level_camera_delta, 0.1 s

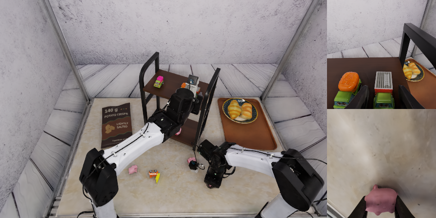R 218 870 333, -4 100 -9, 44 10 89, 36. L 126 531 569, 44 18 88, 89 0 -45, 42. Camera 893, 0 74 67, 100 0 0

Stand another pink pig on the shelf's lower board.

R500490498499500500497 L495505492499500501501
